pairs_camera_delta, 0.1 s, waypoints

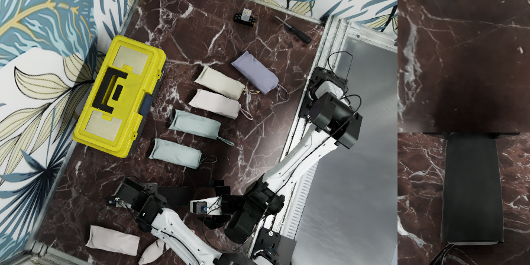R 8 217 791, -77 10 63, -1 -99 14, 93. L -188 219 858, -33 14 93, -1 -99 14, 55. Camera 909, 0 -11 -99

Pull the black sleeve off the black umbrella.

R: position x=-1 y=-5 z=+13 rotation rx=+2.1 ry=+0.3 rz=+0.6 grip=+1 | L: position x=-9 y=-6 z=-15 rotation rx=+0.7 ry=-2.2 rz=-0.1 grip=-40
